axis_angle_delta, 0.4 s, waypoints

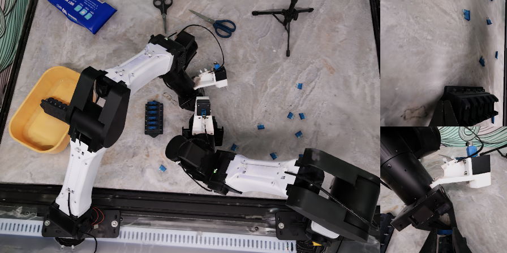R 283 -10 81, 92 3 -38, 2 -100 -3, 17. L 311 -22 18, -42 -56 -71, -81 -13 58, 0. Camera -2 -5 845, 31 3 -95, 1 -100 -3

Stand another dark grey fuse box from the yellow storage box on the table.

right position: -0.1 -1.0 -1.2; rotation: -0.96 0.09 -0.27 3.0; gripper: 0.2
left position: 0.0 1.1 -2.0; rotation: 0.97 -0.21 -0.10 4.6; gripper: 0.0
